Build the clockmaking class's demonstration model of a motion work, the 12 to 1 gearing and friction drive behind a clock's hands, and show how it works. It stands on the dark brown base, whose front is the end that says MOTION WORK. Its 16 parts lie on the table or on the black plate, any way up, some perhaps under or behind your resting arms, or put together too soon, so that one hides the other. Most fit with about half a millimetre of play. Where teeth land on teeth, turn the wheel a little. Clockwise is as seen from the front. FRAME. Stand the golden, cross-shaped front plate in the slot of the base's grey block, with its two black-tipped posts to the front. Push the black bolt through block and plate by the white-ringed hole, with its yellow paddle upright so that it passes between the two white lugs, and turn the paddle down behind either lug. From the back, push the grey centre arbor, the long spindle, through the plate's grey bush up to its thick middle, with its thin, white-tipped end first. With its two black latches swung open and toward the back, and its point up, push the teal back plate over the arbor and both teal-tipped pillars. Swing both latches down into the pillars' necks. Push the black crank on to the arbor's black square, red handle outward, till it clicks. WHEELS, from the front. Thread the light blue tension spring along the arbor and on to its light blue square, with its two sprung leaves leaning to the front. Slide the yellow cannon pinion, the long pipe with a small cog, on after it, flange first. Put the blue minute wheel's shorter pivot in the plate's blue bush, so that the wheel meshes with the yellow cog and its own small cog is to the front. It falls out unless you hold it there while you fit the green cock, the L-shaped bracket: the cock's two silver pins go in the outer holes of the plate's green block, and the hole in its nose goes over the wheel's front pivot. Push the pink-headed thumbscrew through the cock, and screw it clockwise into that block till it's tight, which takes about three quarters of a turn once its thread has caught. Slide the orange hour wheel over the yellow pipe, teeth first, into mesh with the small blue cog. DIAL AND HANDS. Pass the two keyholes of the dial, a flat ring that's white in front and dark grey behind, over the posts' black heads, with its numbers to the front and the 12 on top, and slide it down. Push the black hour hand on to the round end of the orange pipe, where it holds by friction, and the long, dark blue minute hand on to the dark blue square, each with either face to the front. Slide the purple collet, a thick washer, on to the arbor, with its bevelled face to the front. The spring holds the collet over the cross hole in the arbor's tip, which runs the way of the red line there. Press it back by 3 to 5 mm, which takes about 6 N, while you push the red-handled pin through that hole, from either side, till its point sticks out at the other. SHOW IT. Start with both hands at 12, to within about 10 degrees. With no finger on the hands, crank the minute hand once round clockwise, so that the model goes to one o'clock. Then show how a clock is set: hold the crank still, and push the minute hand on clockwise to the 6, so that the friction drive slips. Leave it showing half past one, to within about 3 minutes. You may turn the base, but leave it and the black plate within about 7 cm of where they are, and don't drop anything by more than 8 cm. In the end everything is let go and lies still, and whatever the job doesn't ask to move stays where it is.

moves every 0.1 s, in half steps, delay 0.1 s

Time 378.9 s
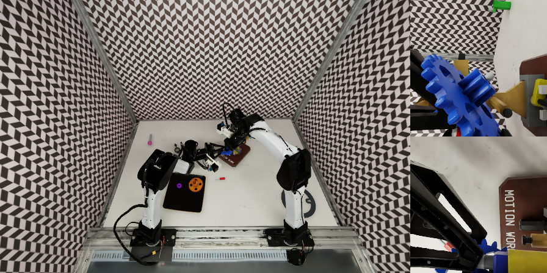C551 R526682377463593507568522571011 L521684380596507529497599489034

R381530514512478531490 L517474489512508493500
R381530514512478531490 L517474489512508493500
R381530514512478531490 L517474489512508493500
R381530514512478531490 L517474489512508493500
R381530514512478531490 L517474489512508493500
R381530514512478531490 L517474489512508493500
R381530514512478531490 L517474489512508493500
R381530514512478531490 L517474489512508493500
R381530514512478531490 L517474489512508493500
R500500500500500500490 L517474489512508493500
L517474489512508493500
R494502500 L517474489512508493500
